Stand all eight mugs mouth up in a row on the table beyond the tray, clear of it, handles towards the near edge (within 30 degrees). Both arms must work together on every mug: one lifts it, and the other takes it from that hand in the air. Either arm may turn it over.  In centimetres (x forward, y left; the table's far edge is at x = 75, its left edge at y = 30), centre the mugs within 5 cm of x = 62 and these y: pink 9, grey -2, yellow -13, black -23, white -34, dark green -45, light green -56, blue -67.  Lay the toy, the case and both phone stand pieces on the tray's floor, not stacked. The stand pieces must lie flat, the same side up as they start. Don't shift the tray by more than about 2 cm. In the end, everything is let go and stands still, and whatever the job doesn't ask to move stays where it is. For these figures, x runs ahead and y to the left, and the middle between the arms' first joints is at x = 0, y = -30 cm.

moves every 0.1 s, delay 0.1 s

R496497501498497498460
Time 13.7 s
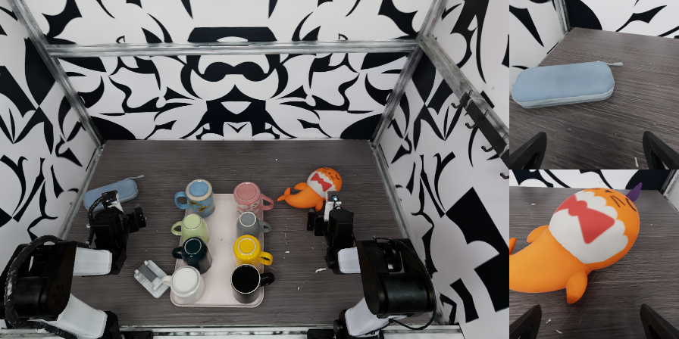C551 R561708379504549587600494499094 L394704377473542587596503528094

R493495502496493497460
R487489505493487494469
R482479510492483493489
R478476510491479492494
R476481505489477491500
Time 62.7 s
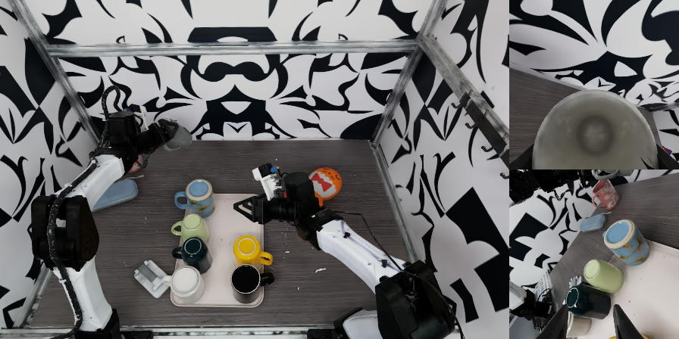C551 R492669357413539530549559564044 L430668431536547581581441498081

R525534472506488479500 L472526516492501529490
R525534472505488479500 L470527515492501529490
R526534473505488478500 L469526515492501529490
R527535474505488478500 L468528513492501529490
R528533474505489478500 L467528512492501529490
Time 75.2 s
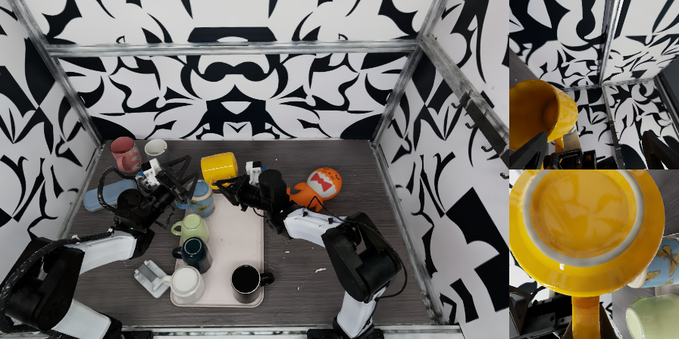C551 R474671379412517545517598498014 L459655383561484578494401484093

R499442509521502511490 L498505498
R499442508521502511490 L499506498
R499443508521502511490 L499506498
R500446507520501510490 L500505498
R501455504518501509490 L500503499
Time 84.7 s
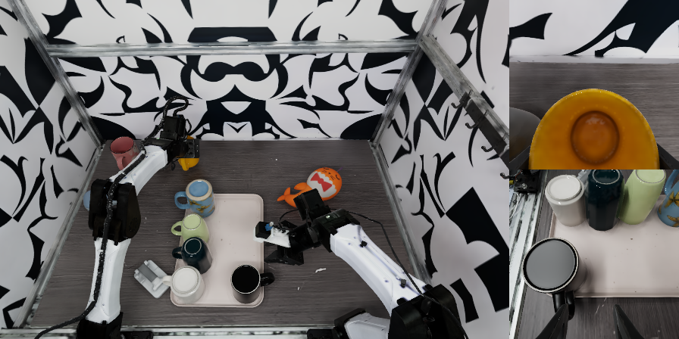C551 R510687332432573499496498600044 L438702439500574568600500500083

R518516469495489487500 L498491498507498502490
R516516472492491488500 L498489497506498501490
R514515474491494489500 L498492494503499501490
R513514474490495490500 L497494492
R513513475490496491500 L497497491
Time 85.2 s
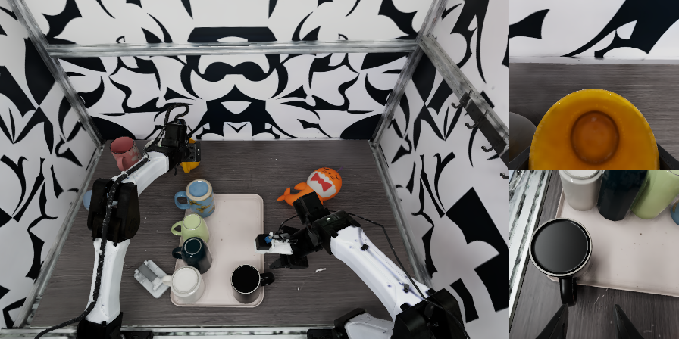C551 R512689329438578498486491599044 L438703440500569572600499500083

R513512475489496491500 L497500489
R513512474489496491500 L497503489
R512512475489497492500 L497503488
R511511476488498493500 L497503489497499502490
R510510477488499493500 L497503488497498502490
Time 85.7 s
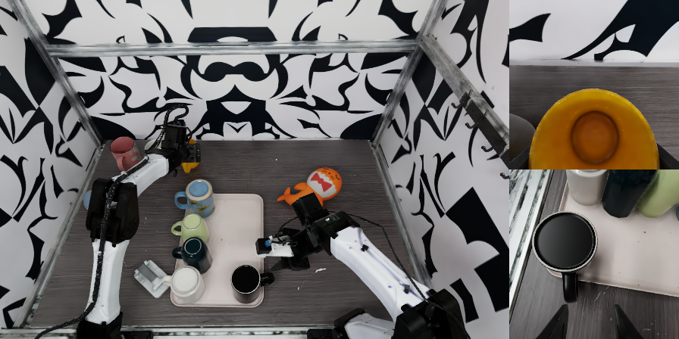C551 R513689328440580498482490598044 L438703440500567574600499500083

R510511477487499493500 L497503488496498502490
R510511476487499493500 L497503488496498502490
R510511477487499493500 L497503488496499502490
R510510478488499494500 L497503488496499502490
R509509482489500494500 L497503490496499501490
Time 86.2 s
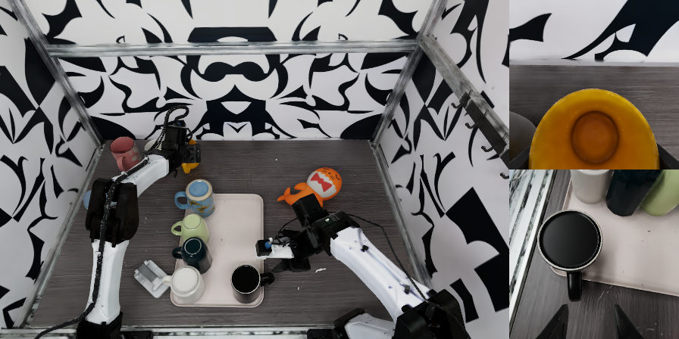C551 R514690326441581495481493598044 L438703439500567574600500501083

R507507485491500495500 L497502493497499501490
R505506489493500497500 L498502495
R503503493496500498500 L498502496
R502501496 L499502498
R501501498 L499502499
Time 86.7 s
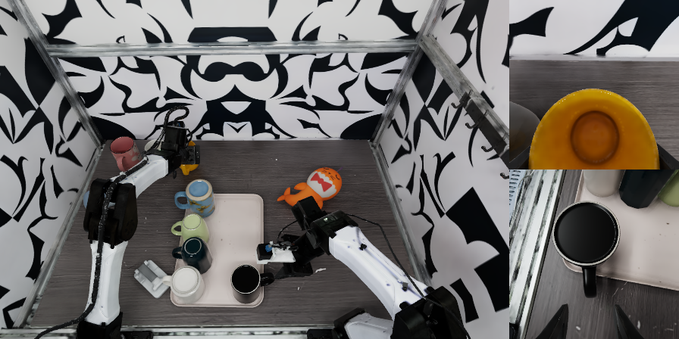C551 R515691323445582489481501598044 L437703438498569573600501501083

L500502499
L500502499
L500502499
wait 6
R498506500 L500502500499500500514
R497512500500499500500 L500501500499500500512
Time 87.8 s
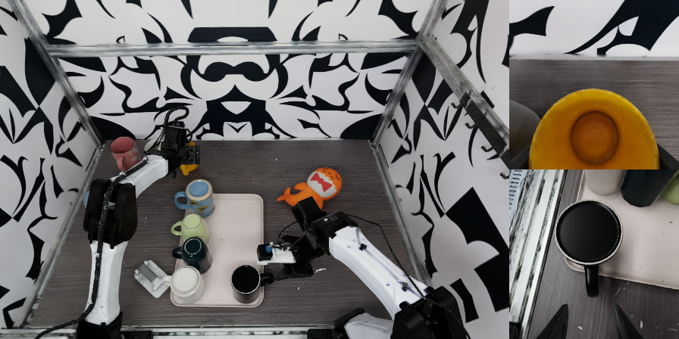C551 R515692322445583488481502598044 L437703437498569572600501501083

R494522500500498500500 L500490495499500500510
R491528502501497501500 L501475494
R490528504502497501500 L501461490
R490523507503498502500 L502452490504500499500
R490516509504499502500 L502454491504500499500
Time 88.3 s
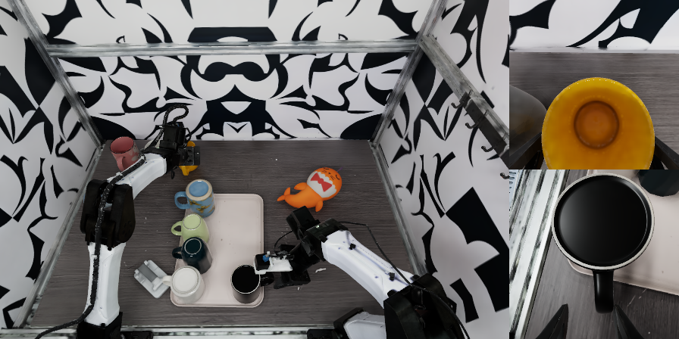C551 R514703319447583483477505597044 L437697433498571570600501502093

R491512509504500502500 L502464492503500500500
R493509507503500502500 L501478494
R494507506503500502500 L501485496
R495506506 L501485498
R495506505 L501482499
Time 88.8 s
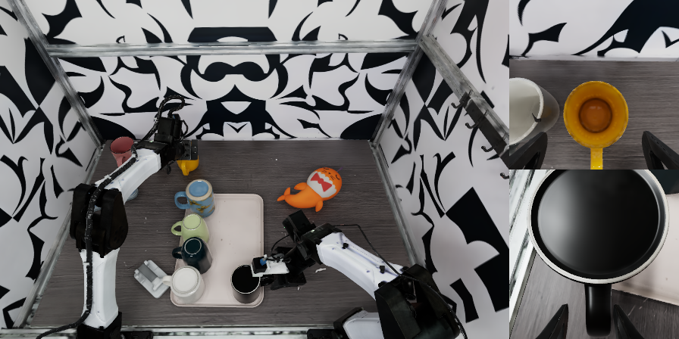C551 R512707320446583484475502597044 L437689429498572570600502502093

R496506504 L502478501504501499500
R496505503 L502475502505501499500
R496505503 L502475502505501499500
R496505504 L502477502504501499500
R497504504 L503481503504501499500
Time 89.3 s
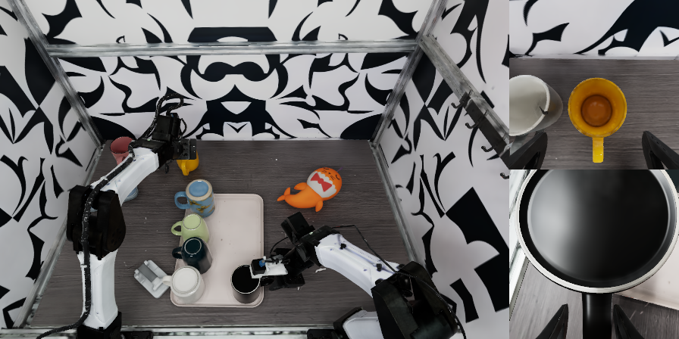C551 R512709321446583485475501597044 L436686427497572569600502502093

R497503503 L503484505504501499500
R497501503 L504484506505501499500
R498501503 L504484507505501499500
R498500503 L504484507505501499500
R498500503 L504484507505501499500
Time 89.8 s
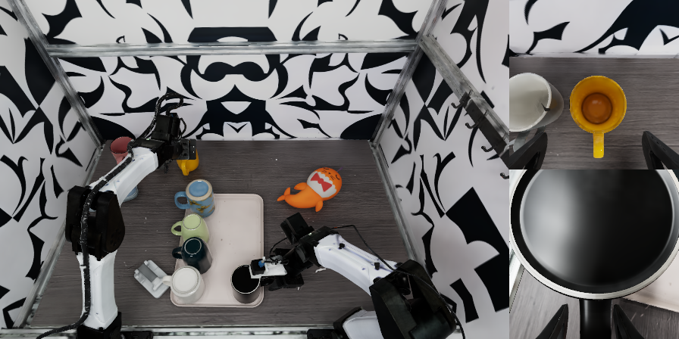C551 R511709321445582485475501597044 L437686427497572569600502502093

R499500503 L503484507505500499500
R499500502 L502486506505500499500
L501490505504500500500
L501494504
L500497504
